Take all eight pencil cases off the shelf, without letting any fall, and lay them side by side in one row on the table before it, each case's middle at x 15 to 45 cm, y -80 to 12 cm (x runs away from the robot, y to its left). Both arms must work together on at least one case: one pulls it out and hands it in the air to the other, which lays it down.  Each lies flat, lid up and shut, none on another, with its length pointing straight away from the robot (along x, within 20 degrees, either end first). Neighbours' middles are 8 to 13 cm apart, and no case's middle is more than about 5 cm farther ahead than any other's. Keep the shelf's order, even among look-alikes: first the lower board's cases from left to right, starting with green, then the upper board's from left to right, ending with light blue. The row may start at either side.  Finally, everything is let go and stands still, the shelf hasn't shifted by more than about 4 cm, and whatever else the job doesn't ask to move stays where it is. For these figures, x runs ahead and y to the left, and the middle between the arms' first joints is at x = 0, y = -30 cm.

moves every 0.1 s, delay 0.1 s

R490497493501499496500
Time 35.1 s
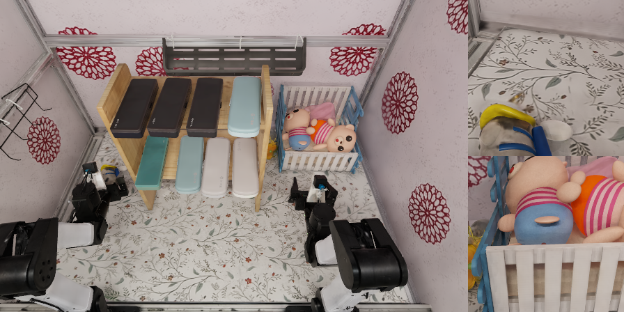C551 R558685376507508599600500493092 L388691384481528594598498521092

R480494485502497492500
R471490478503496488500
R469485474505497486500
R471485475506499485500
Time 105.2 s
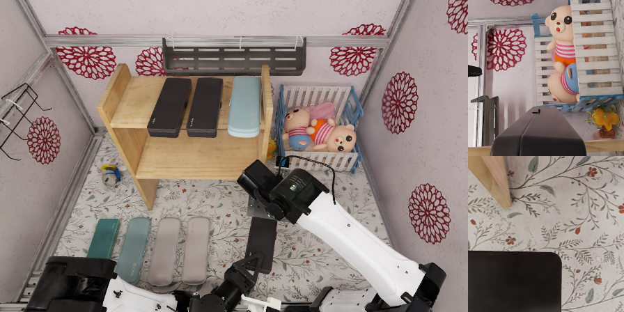C551 R524660338511588546598497482091 L513675310566504575494600500027

R491499509506503502500 L506494511500500495490
R491499510506503502500 L505495510501500495490
R491498510506502502500 L505496509501500496490
R491498509506502502500 L505495509501500496490
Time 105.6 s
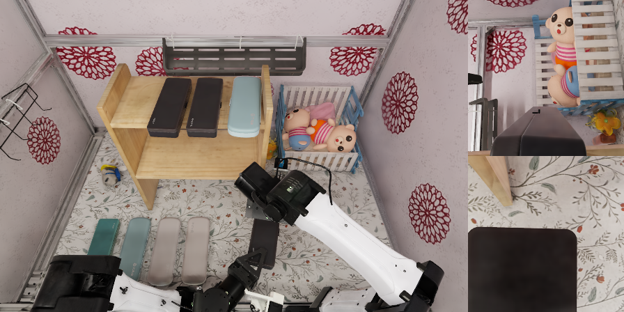C551 R523661338512588546598497481091 L515675313566504575494600500027

R491499509506502502500 L505494510500500495490
R492499509506502502500 L503493507500500495490
R492498509506502502500 L502493505500500496490
R493497510506502502500 L501494502500500496490
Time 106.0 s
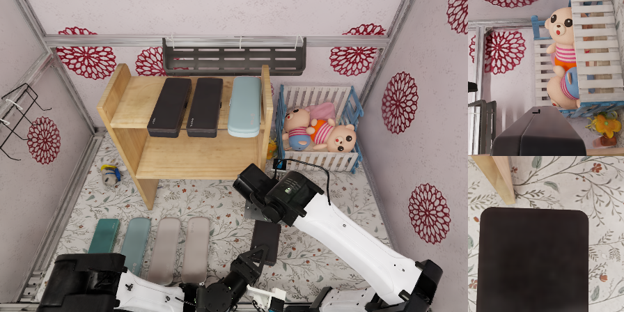C551 R522662337512588546598497481091 L517676315567504574494600500027

R493497510506502502500 L501493502501499496490
R494497510506502502500 L500494503501499496490
R494497510506502502500 L500494503501499496490
R495497509505502501500 L499495502500499496490
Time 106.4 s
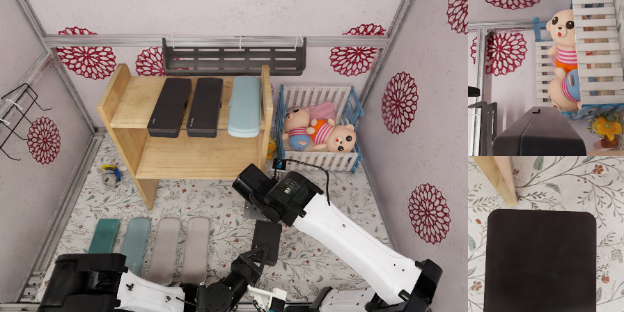C551 R522662338511587548598498480091 L517675315567503574495600500027

R496498506504501501500 L499496502
R498499504 L499497501
hold
hold
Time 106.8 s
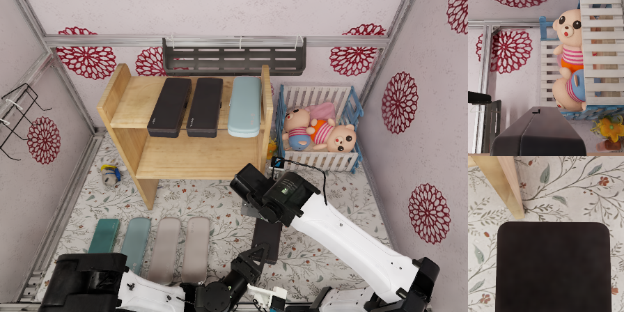C551 R521661340511585551598500479091 L517674315567501574499600500027

hold
hold
hold
hold
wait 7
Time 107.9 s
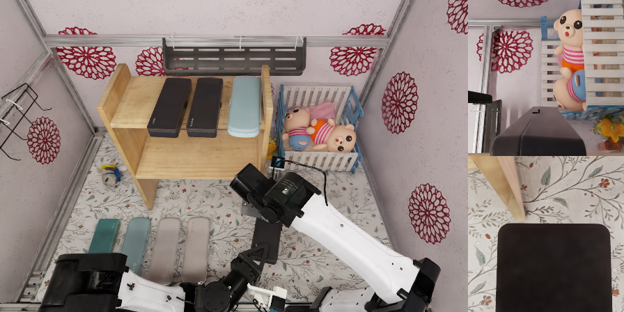C551 R521661340511585552598500479091 L517673315567501574499600500027

hold
R501509499
R501517499
R501523500
R498520503
R496516504
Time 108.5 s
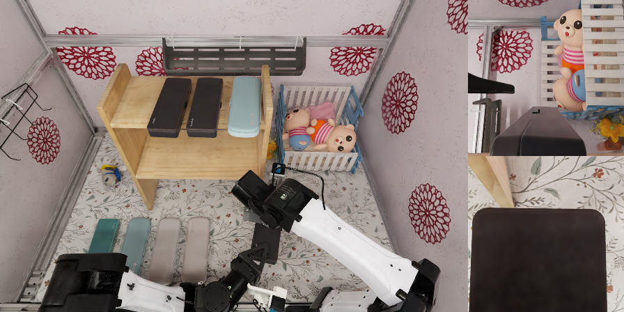C551 R522668339513586549598497479091 L517674315567501574499600500027

R495512505502500503500
R495506505502500503500
R495505504502500502500
R495505503
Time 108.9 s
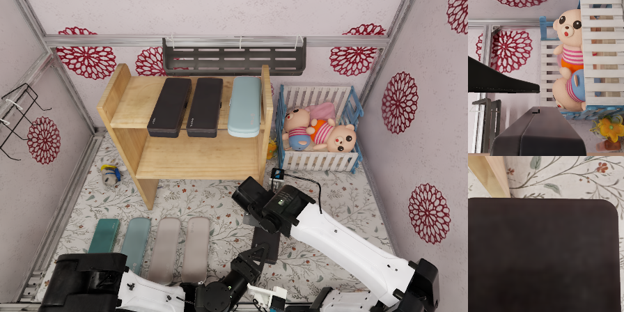C551 R522672339513586550598498479091 L517674315567501574499600500027

R497507503
R498507503
R498507503
R497505503
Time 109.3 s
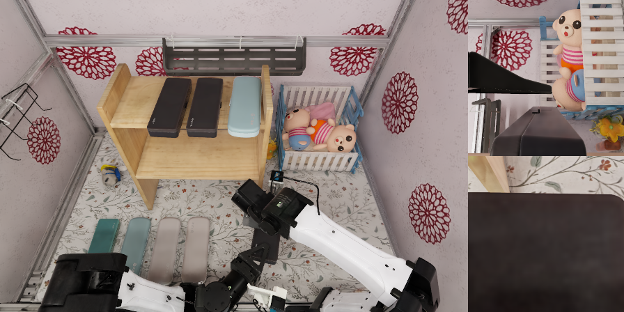C551 R522675339513586550598497479091 L517674315567501574499600500027

R497502503
R497500503
R498499503
R498499503
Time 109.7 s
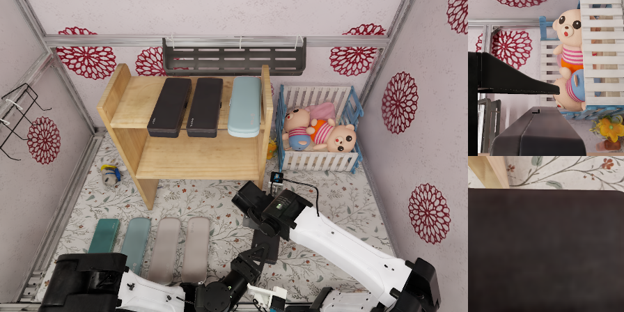C551 R522676339512586550598498479091 L517674315567501574499600500027

R498499503
R498499502
R498499502
hold
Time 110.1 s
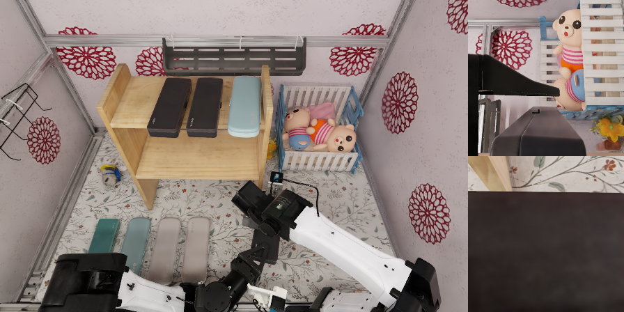C551 R522676340512585551598499479091 L517674315567501574499600500027

R500500501500500501460
R500500500500500500460
R500500500500500500460
R500500500500500500460
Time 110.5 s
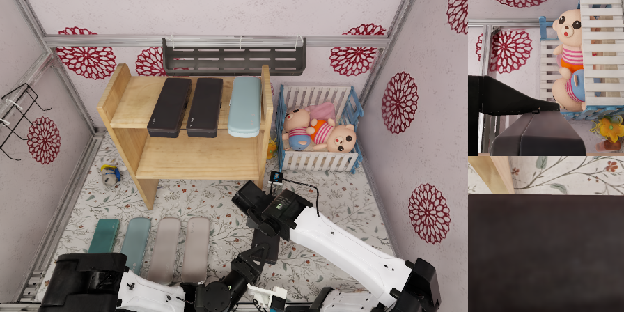C551 R522676340511585551598499479068 L517674315567501574499600500027

R500500500500500500460
R500500500500500500460
L500500500500500500540
L500500500500500500540
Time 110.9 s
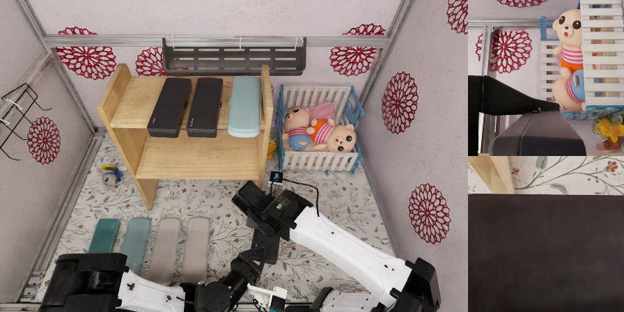C551 R522676340511585551598499479069 L517674315567501574499600500034

L500500500500500501540
L500500500500500500528
L500500500500500500523
L500500500500500500510
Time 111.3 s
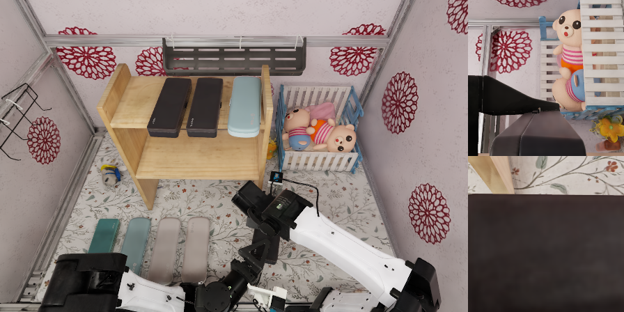C551 R522676340511585551598499479069 L517674315567501574499600500091

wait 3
L493500490
L485500479
L475496472
L469486469
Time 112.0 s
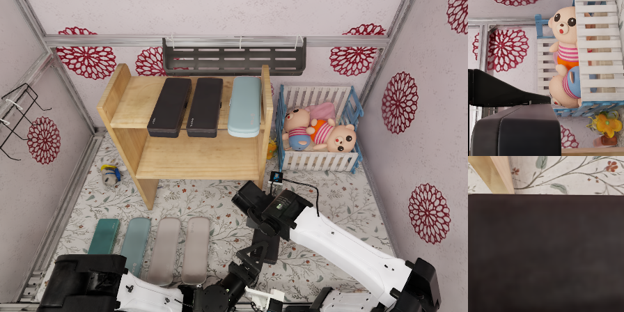C551 R522676340511585551598499479069 L514676311567503574496600500091

L465474484500498497500
L463469498500496498500
L470476504500496500500
L471480509500496502500
